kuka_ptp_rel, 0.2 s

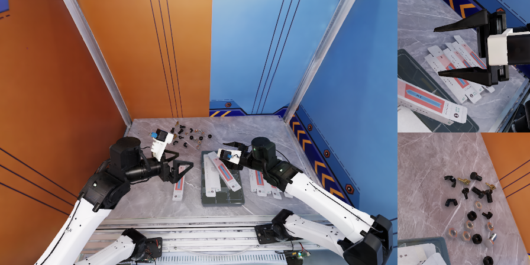R joints 31 56 47 -12 -13 -48, 276 -95 268, 66 65 -37, 69 -35 63, 65. L joints -34 55 72 -40 31 -15, 187 74 376, 37 -86 -36, -75 -50 43, 95. Camera -123 35 847, 67 -4 -74, -10 -99 -3

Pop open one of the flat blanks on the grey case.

R: PTP_REL {A1 2.89, A2 0.10, A3 1.04, A4 -4.28, A5 5.68, A6 7.39}
R: GRIP(65.9)
